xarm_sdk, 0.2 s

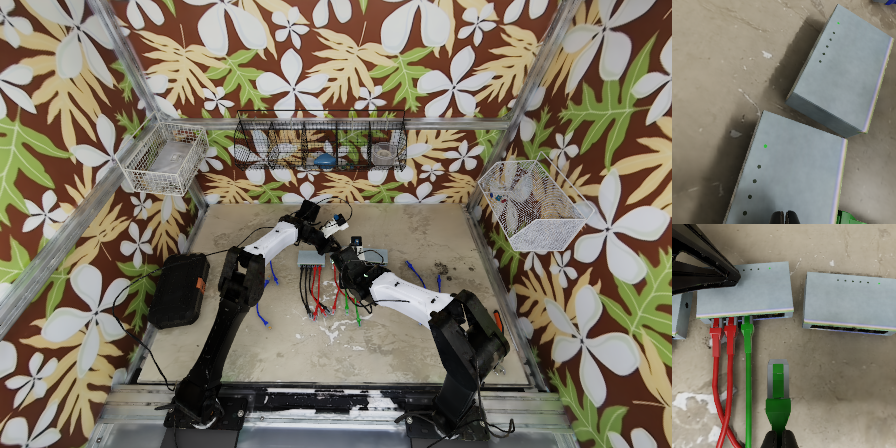R 371 -79 111, 66 2 -75, 4 -100 0, 6. L 508 -22 45, 9 -72 -69, -90 -36 26, 0. Camera -97 -48 886, 65 4 -76, 4 -100 -2
right.set_servo_cartesian([371.4, -78.9, 111.2, 179.6, -41.1, 2.3])
right.set_gripper_position(50)
left.set_servo_cartesian([508.4, -22.4, 45.0, 159.1, -42.8, -53.9])
left.set_gripper_position(0)

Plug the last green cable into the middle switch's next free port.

right.set_servo_cartesian([382.7, -74.1, 72.7, 179.8, -41.8, 3.8])
right.set_gripper_position(0)
